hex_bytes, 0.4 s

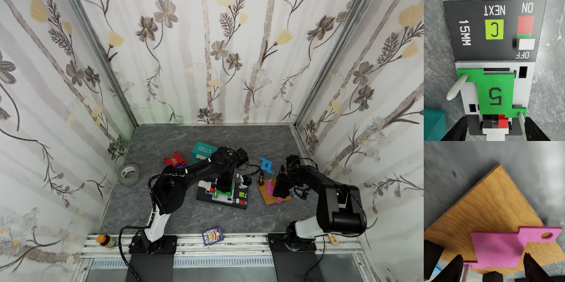R 346 875 382, -18 98 12, -46 2 -89, 67. L 65 796 368, 2 100 0, -20 0 -98, 65. Camera 908, 0 78 63, 100 0 0

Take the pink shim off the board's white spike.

8028037FE80B7FF7FD49180080080080080080053C
